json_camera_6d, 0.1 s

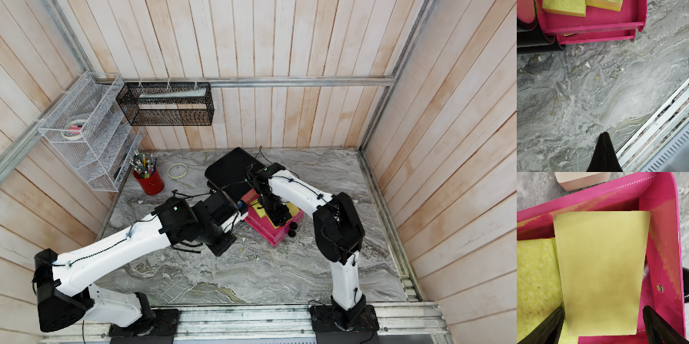R 64 158 878, 17 58 80, 50 65 -58, 80. L -94 199 710, 27 41 87, 68 56 -47, 0. Camera 880, -1 -64 -77
{"right": {"position": [0.064, 0.158, 0.878], "rotation": [0.851, -0.495, 0.176, 0.497, 0.650, -0.576], "gripper": 0.080}, "left": {"position": [-0.094, 0.199, 0.710], "rotation": [0.681, -0.721, 0.126, 0.680, 0.560, -0.473], "gripper": 0.000}}

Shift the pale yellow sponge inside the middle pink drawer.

{"right": {"position": [0.065, 0.159, 0.880], "rotation": [0.853, -0.492, 0.173, 0.497, 0.664, -0.559], "gripper": 0.064}, "left": {"position": [-0.094, 0.199, 0.710], "rotation": [0.681, -0.721, 0.128, 0.681, 0.560, -0.472], "gripper": 0.000}}
